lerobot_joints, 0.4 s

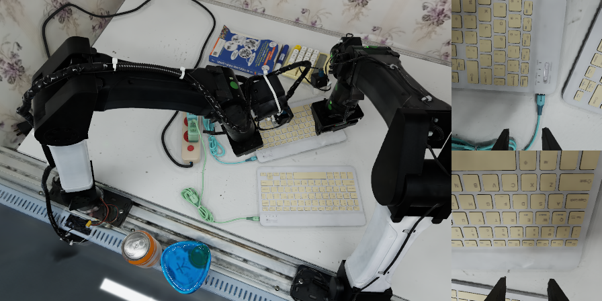R joints 19 117 90 -63 1 -17, 363 -181 56, 1 -1 -100, 59 -81 1, 40. L joints -52 108 78 -46 -2 -1, 251 -9 62, 18 -17 -97, -77 -64 -3, 28. Camera -82 -77 722, 41 15 -90, 35 -94 0
{"right_j1.pos": 18.9, "right_j2.pos": 117.5, "right_j3.pos": 90.2, "right_j4.pos": -63.5, "right_j5.pos": 0.7, "right_j6.pos": -17.2, "right_grip.pos": 45, "left_j1.pos": -51.7, "left_j2.pos": 108.4, "left_j3.pos": 78.4, "left_j4.pos": -46.0, "left_j5.pos": -1.8, "left_j6.pos": -1.5, "left_grip.pos": 31}

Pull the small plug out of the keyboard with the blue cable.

{"right_j1.pos": 19.2, "right_j2.pos": 117.8, "right_j3.pos": 90.5, "right_j4.pos": -64.3, "right_j5.pos": 0.5, "right_j6.pos": -17.2, "right_grip.pos": 45, "left_j1.pos": -52.8, "left_j2.pos": 111.6, "left_j3.pos": 81.1, "left_j4.pos": -48.5, "left_j5.pos": -0.2, "left_j6.pos": -0.3, "left_grip.pos": 31}
